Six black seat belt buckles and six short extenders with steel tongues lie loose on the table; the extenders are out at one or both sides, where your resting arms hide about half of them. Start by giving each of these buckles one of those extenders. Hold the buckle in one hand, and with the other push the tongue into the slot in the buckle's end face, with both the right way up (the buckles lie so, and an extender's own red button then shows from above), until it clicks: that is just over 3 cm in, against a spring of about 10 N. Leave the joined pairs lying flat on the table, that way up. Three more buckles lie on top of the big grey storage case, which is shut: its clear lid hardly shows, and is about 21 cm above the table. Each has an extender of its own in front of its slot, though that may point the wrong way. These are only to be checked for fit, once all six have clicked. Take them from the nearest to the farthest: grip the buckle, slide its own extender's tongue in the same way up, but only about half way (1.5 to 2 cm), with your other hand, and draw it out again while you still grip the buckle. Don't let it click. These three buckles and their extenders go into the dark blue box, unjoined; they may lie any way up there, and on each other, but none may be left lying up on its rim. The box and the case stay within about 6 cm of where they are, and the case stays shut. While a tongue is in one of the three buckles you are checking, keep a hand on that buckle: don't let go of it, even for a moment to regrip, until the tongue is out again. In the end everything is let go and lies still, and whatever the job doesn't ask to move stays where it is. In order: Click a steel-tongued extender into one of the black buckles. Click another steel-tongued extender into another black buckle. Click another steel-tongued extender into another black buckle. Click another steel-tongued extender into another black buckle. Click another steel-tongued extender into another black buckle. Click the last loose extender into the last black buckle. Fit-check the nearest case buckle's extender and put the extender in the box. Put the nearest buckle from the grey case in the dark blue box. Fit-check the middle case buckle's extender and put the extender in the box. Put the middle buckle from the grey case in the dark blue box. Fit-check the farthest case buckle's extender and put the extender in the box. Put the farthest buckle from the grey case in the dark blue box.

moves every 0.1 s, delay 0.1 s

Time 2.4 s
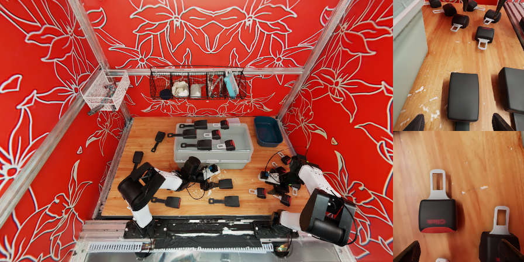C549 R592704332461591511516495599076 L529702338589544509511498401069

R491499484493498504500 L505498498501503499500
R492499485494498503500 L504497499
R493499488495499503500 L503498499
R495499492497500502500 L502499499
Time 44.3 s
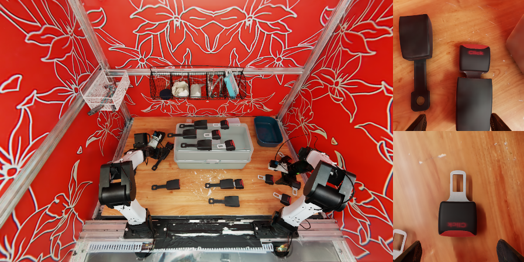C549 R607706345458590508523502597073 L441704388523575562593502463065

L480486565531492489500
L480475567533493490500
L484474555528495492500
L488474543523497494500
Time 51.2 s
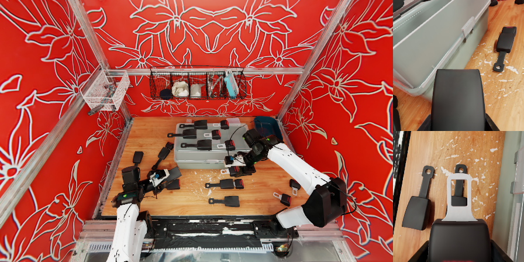C549 R542679340453588491483501599053 L473681331579536549542525413049

R480506498498500502490 L543495494488510495490
R486510500 L545491505489508497490
R488510502 L547487513492507498490
R490506506502501503490 L550478518496507497490
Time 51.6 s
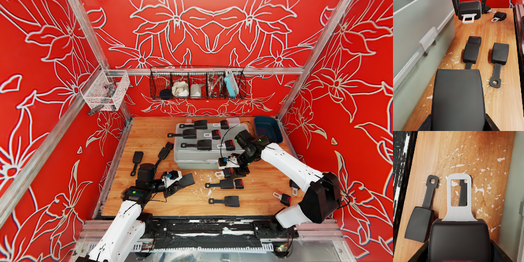C549 R538683337454588487482505598053 L489684327586544527527506404049

R491503507503501503490 L552473520499506496490
R493500507503501503490 L540479515500504496490
R494498507503500503490 L528486509500503496490
R496497507503500503490 L513489506501501496490
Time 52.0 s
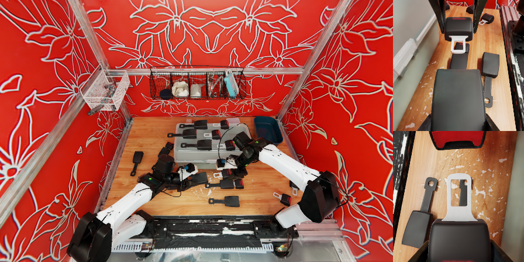C549 R536684337453588488482504598053 L503684330587547516519498402049

R496496506503500503490 L506489504502500496490
R497496505502500502490 L504485503504500495490
R497496505502500502490 L504483503505501495490
R497496504 L504484502505501495490
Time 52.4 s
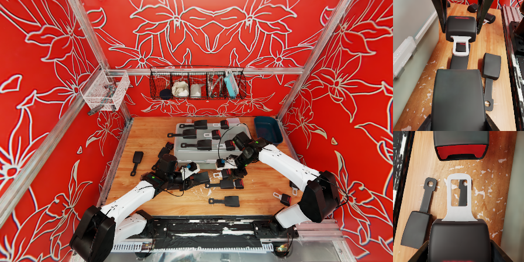C549 R536685338453588488482504598053 L503685331586548516521495402049

R498496504 L503484501505502496490
R498496504 L503485501505502496490
R499497503 L503487500504502496490
R499497503 L502491499503502497490
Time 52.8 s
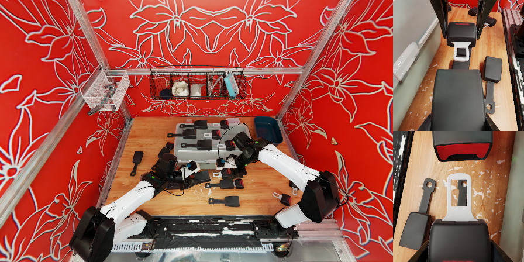C549 R536684338453587488482504598053 L504682332587545518521498402049

R499497502 L501495498
R499498502 L500498498
hold
hold
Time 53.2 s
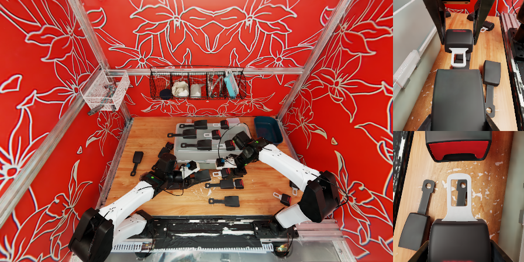C549 R535684338452587489482503598053 L504681332588544517519499402049

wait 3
R499500500
R497500499
R496499499
R495499499
R493500498
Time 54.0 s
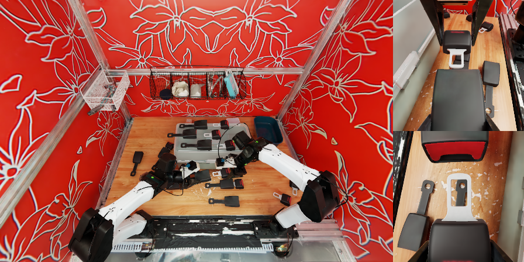C549 R535683339452587489482502598053 L504681332589543516519499402049

R493500497
R494501498
R495500499
R495500499
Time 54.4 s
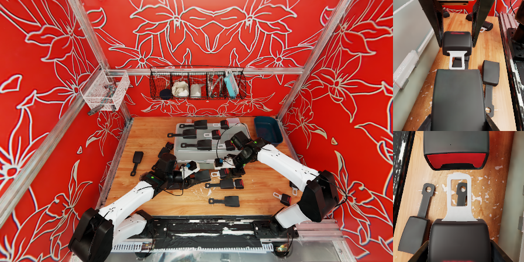C549 R533683338452587489482503598053 L504681332589544516519499402049

R495500499
R495501499
R496501499
R496501499
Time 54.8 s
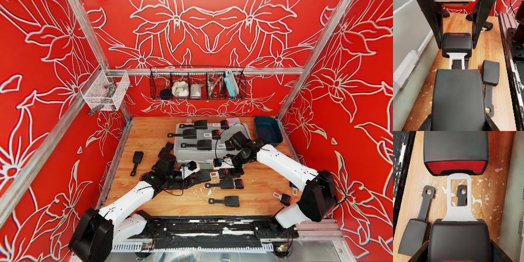C549 R532683338451587488482503598053 L504681332589544516519499402049

R496501499
R497501500
R498501500
hold
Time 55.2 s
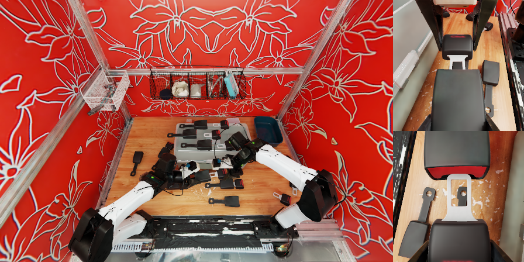C549 R531684338451587488482503598053 L504681332589544516519499402049

hold
hold
hold
hold
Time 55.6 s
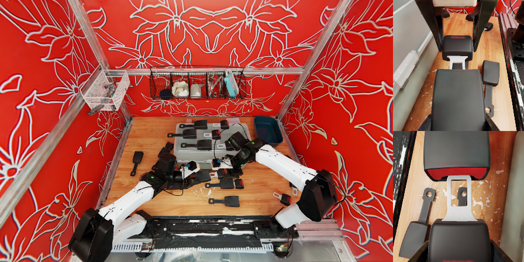C549 R530684337451587488482503598053 L504681332589544516519499402049

hold
hold
hold
hold
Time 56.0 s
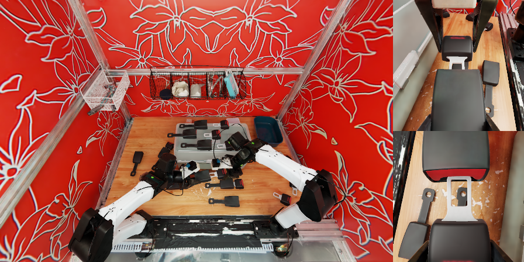C549 R530684337452587489482503598053 L504681332589544516519499402049

hold
hold
R497500499
R494500498
R488500497
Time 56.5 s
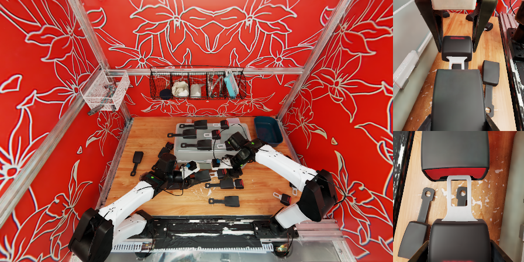C549 R530684337452587489482503598053 L504681332589544516519499402049

R483500496
R480501497
R479501498
R475499498
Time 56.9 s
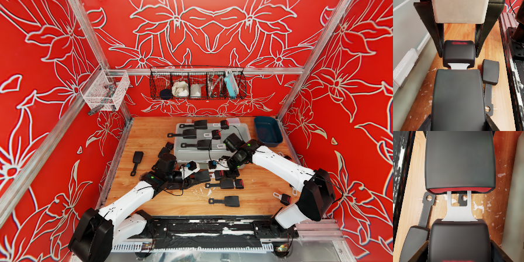C549 R527685336455589489483503598053 L503682331588545516519497402049

R471497497500500503490 L502497502
R475496497500499505490 L503495501
R479496498500498506490 L503494501502501497490
R484496499500498506490 L503495501502501497490
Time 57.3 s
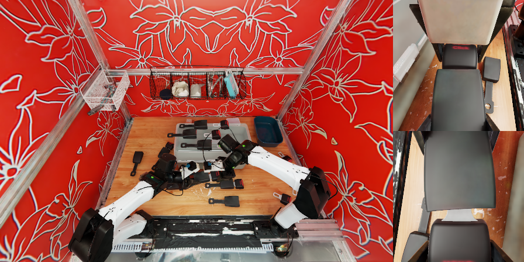C549 R522685336457590491484502599053 L503682332587546517520498402049

R488497498499498505490 L503496500
R488497498499498505490 L503496500
R488497498499498505490 L503496500
R495497500499498505490 L503496500
R503497501499498505490 L503496500
R507497502499498505490 L503496500
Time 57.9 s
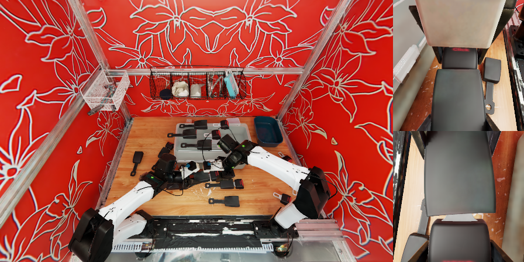C549 R522685336456590491484503599053 L503682332587545517520498402049

R510497502499498505490 L502497500
R509499500500498503490 L502498499
R509500498 L501500497
R508501497 L500501496
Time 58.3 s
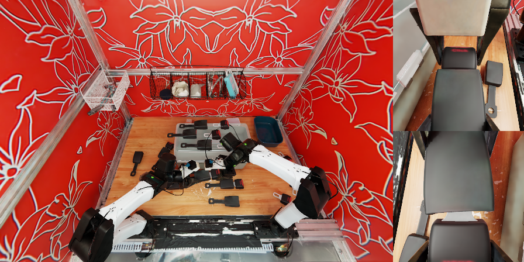C549 R523684337453587489483503598053 L504681333588543519521500402049

R508502497 L500502496
R508502497 L500502496
R508502497 L500502496
R508502497 L500502497
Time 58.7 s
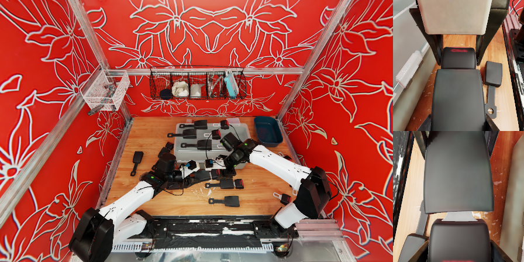C549 R523683337452587489482502598053 L504681332589543518520499402049

R507502498 L499502498
R506503500 L498503500
R505503499 L498503500
R505503499 L498503500
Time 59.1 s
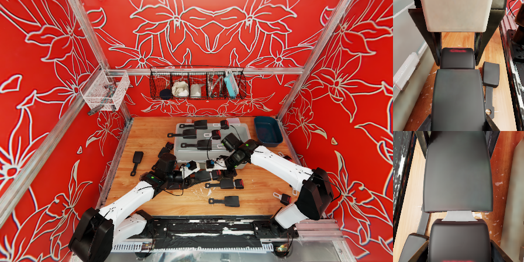C549 R524684336451587489481502598053 L504681332589543516519499402049

R505503499 L498503501
R504502499 L498503501
R504502499 L498503501
R504502500 L498502501
R503502500 L498502501
R503501500 L498502501
L499501501
hold
hold
L499501501
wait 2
R501501500500501499522
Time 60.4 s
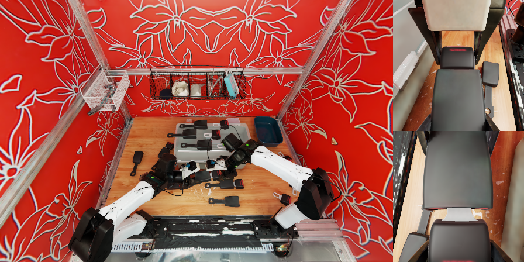C549 R524684336451587489481502598053 L504681332589543516518499402049

R501501501500501499522
R501500500500501499520
R497497500
R496496500
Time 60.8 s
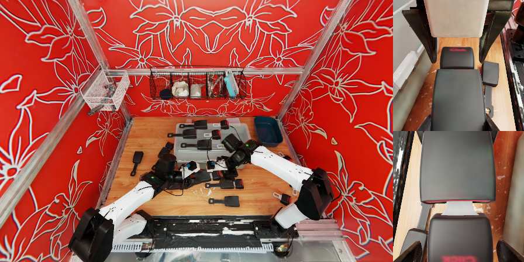C549 R526685336454588490482502598073 L504681331589543516518498402049

R496496501500500503500
R499489502
R503483502
R513473503500500503500 L492490503504500500490
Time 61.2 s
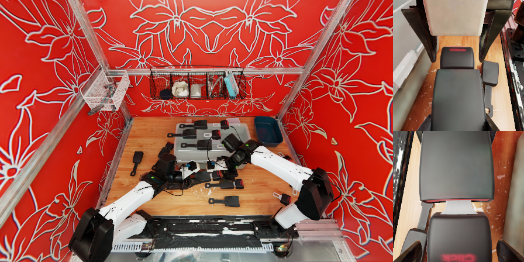C549 R526684336455589490483503598073 L504681331589543516518498402049

R522465504501501503500 L485480505507500500490
R540474502502505501500 L473460509513501500490
R553488498503508499500 L465442510519503498490
R565503495503511497500 L461434509521506498490
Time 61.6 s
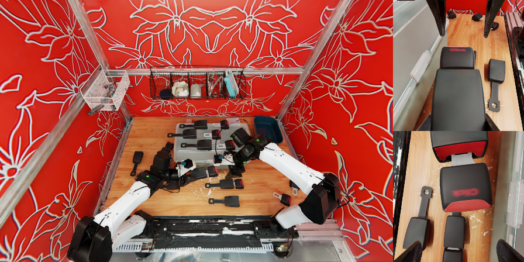C549 R537675340452588497491498600073 L496672336587542525523510403049

R570514494503512496500 L460437503520508499490
R570517499504513495500 L460445500517508499490
R569518503504513495500 L460451500514507499490
R567518508504513495500 L460456504510504497490
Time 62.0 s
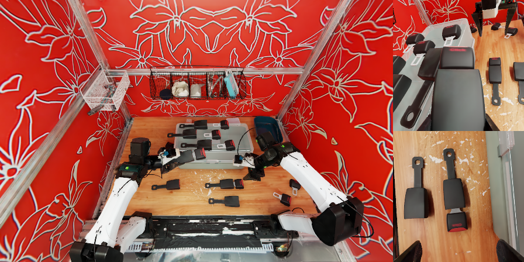C549 R561679339456589510512495599073 L480649344586534538525536410049

R566519511503514495500 L460457507509501496490
R564520515502515496500 L459459511506497494490
R562520519502516497500 L458460515505493492490
R561522525502517498500 L460469522502489490490
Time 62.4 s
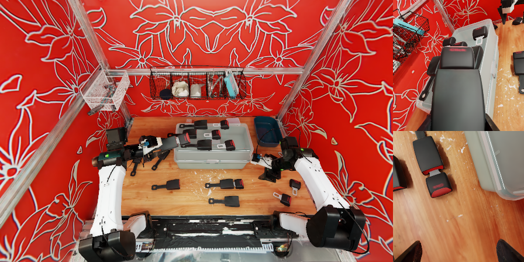C549 R584684343463590521535493593073 L463635352580530551534549419049

R561525528501518499500 L461478527499486488490
R561526532501520499500 L467493533496485487490
R560525535501522500500 L469502540494484487490
R561523540501524500500 L473519545491483487490
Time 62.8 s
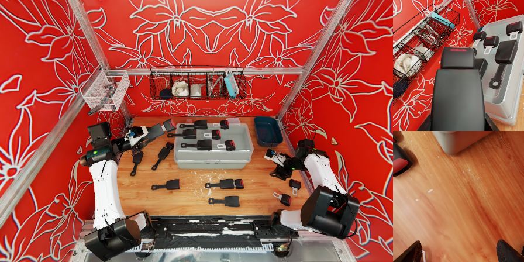C549 R603692351468591528557494582073 L451629361572523565550549428049

R564520545501526500500 L473533550488481487490
R566519548502528499500 L474545553487479488490
R566520546501530500500 L476550554487478490490
R563520543501529500500 L481554554487479491490
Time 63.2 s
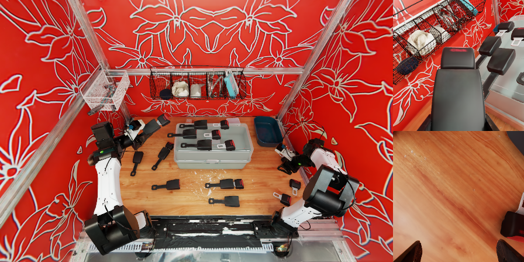C549 R622699363476591535577496563073 L444642374562525575567534434049

R562520541500529500500 L483557554488479491490
R549515532501523500500 L483560554488478492490
R537512524501518500500 L483562554488478492490
R521507514500511500500 L483561554489477493490
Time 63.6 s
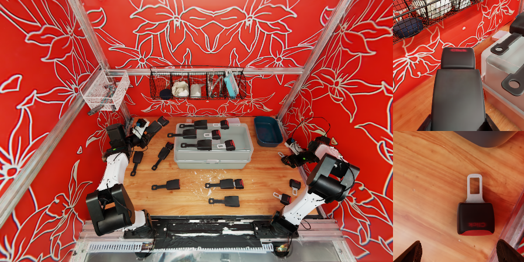C549 R638704373485591539591497542073 L441662389550534580579519442049

R512505510500506500500 L483560553490477493490
R508505507 L483560551490477493490
R506505505 L483559551490477493490
R506505505 L483554547493479494490
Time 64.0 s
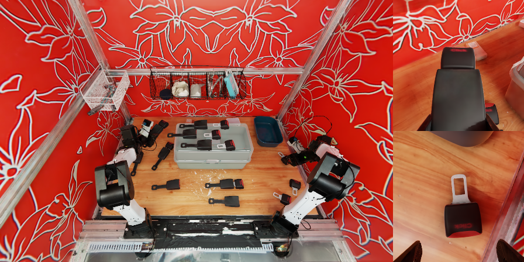C549 R639704374486591540592498538073 L438685403537546581590504456049

R506506505 L484545545496481495490
R505505504 L487534534502486497490
R504503502 L490529525505490499490
R502500501 L494518516506494500490
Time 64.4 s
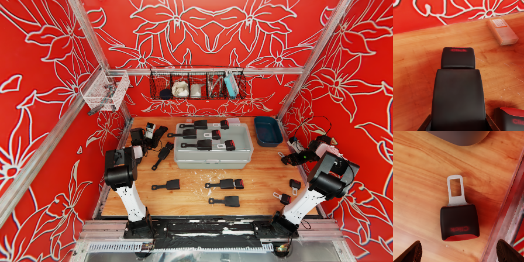C549 R640706375486591539593498538073 L435703412528552581595498469049

R502499501 L497512512506496500490
L499504508506497500490
L500502506505498500490
L500502504504498499490
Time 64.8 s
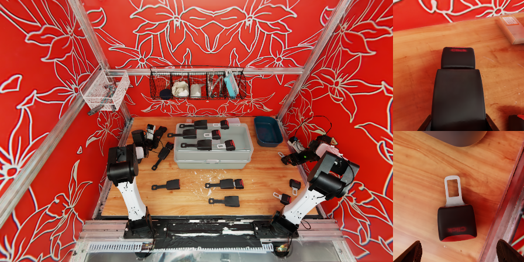C549 R641705375487591540593497537073 L434705414526549583596499470049

L501505502
L501506501
L501508500
L501516500
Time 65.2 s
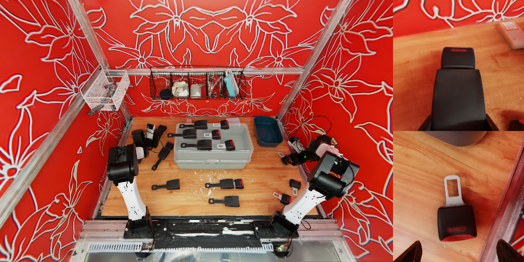C549 R641705375487591540593497537073 L434705415526547584596500471049

L500521500
L500524500
L499524500
L499516501
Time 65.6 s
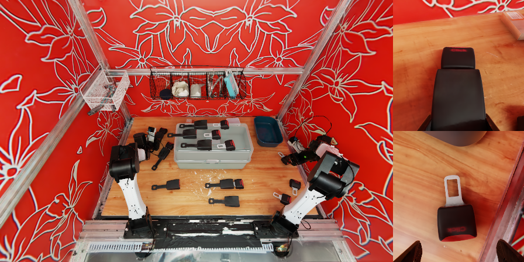C549 R641705375487591540593497537073 L434714414526549584596498472049

L499508502
L499504501501500501518
L499502500500500501518
L499504499499500500517
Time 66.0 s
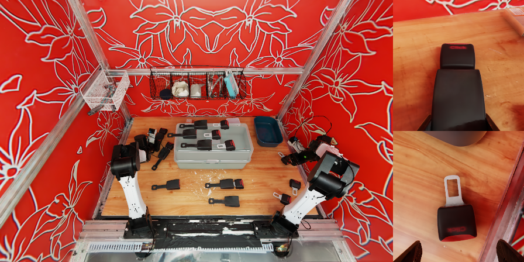C549 R641705375487591540593497537073 L434713416525544586596501472064

L500509496496500500500
L500513494494500500500
L500513494494500499500
L501513494494500499500
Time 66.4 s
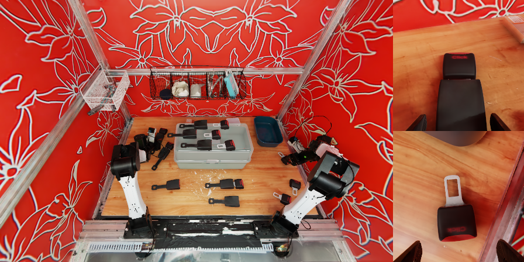C549 R641706375487591540593497537073 L434713416525544586596501472065

L500511494495500499500
L500490499499500500500
L499468503503500501500
L498447506505500501500
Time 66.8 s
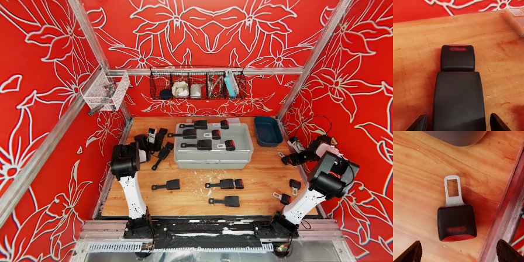C549 R641706375487591540593497537073 L434715414525548584596499472065

L497426509508500502500
L494431500507499502500
L492449486503498501500
L482479463500495500500
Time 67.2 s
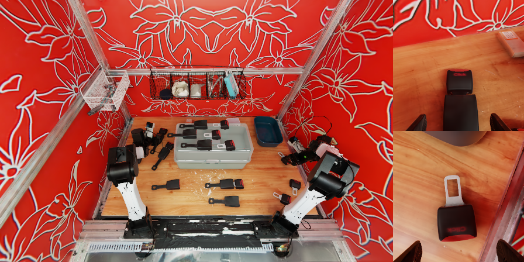C549 R641706375487591540593497537073 L434696416525542587596502472065

L473500447498492499500
L463509438499490500500
L461502441503490501500
L462492445508491502500
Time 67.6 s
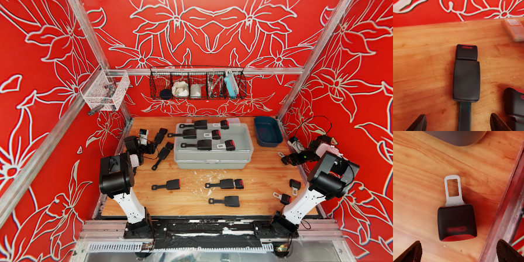C549 R641706375487591540593497537073 L424703396516550585598497483065

L463488447510492503500
L466491450509493504500
L469496452508495504500
L479497465506498503500
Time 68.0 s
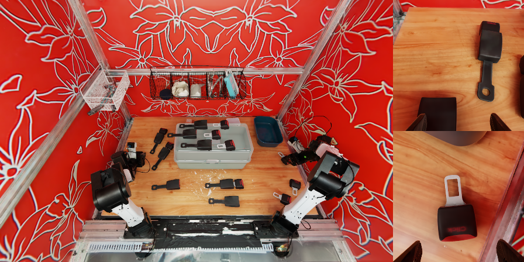C549 R641706375487591540593497537073 L411705377505548588600497496065

L487498475505500503500
L496492490505502503500
L500489497506503504500
L501487500506503504500
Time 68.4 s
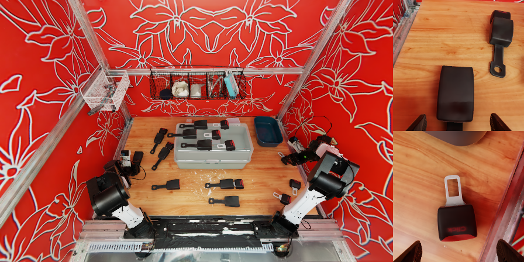C549 R641706375487591540593497537073 L408707371504548588600496497065

L500488500505502504500
L500489500504501503500
L500490500504501503500
L499491500504501503500
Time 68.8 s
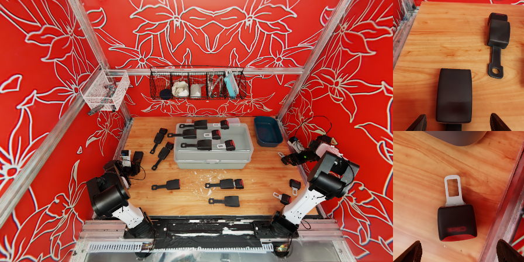C549 R641706375487591540593497537073 L408705371504546589600497496065

L499495500502501502500
L499498500
hold
hold
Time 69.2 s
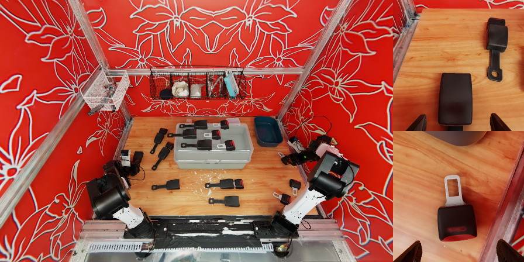C549 R641706375487591540593497537073 L408704371504544590600499495065

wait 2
R498510503 L499510506
R497520505 L499520512
R496528507 L498529517
R495534507 L496531521500500500500
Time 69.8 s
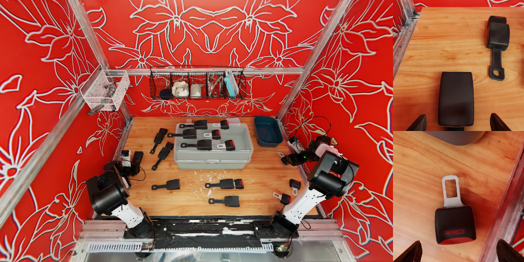C549 R641709375487591540593498537073 L408710372506546589600498495065

R495527508 L494518521
R496519509 L493508520504499502500
R498509507 L494500514504498502500
R498505504 L496500510502498501500
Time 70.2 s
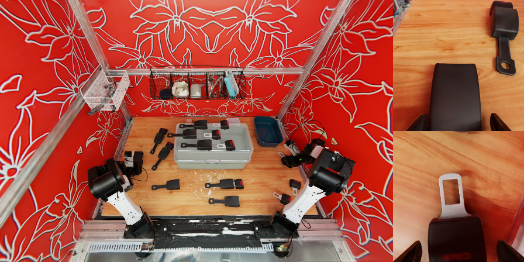C549 R641716377486591540593498537073 L408715376507545589600499493065

R497504502 L497501506
R496505500 L498503505
R496505500 L498504504
R496505500499499499460 L498504505500498499460
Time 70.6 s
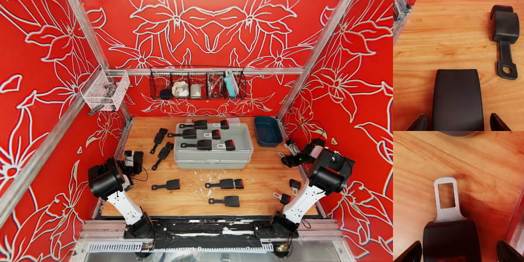C549 R641716378487590540593497537073 L407715376506544590600500493065

R496504500499499499460 L498504503500498499460
R498503500499499499460 L498503502499499499460
R498503499499500500460 L499503500499499499460
R499503499499500500460 L500503499499499499460
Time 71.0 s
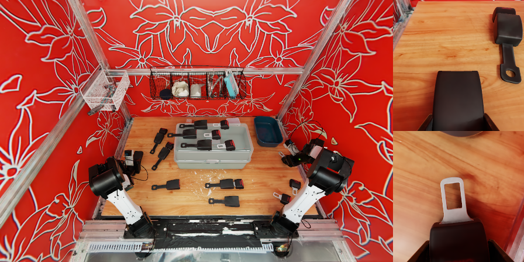C549 R640716378487591540593497537053 L407715378505543590600500494048

R499503499499500500460 L500503499
R499503498 L500503499
R499502498 L501503498
R502483503502500498490 L498486502501500502490
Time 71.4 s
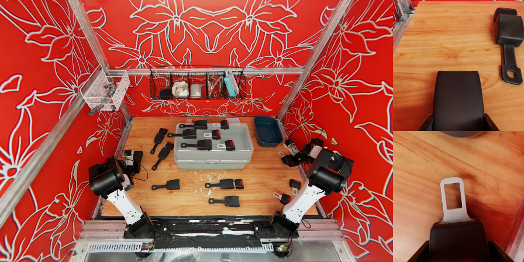C549 R640716378487591540593497537053 L407715378505543590600500495048

R506463509506500496490 L496468505504500503490
R503450506506499496490 L499452504504501504490
R500436503506498496490 L501437503506503505490
R483439489506492496490 L520443489504508505490
R466450474505487497490 L538460473500513504490
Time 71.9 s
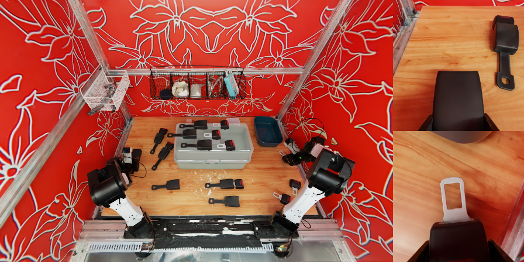C549 R639708377489591540592494539053 L407703377503543590600501496048

R449463461504481498490 L554477460496518503490
R442472454503477499490 L563488453493521501490
R441473457505475499490 L564489453494522501490
R442469461508475499490 L564485454495523502490
